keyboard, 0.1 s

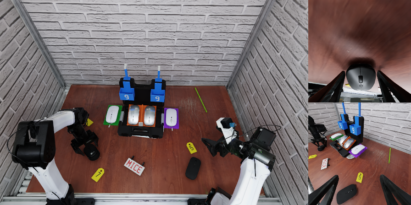R 251 639 354, -56 41 72, 79 1 61, 92. L -326 862 384, 17 96 -21, 75 1 66, 75. Camera 881, 1 77 63, 100 -2 0

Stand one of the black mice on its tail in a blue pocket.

-
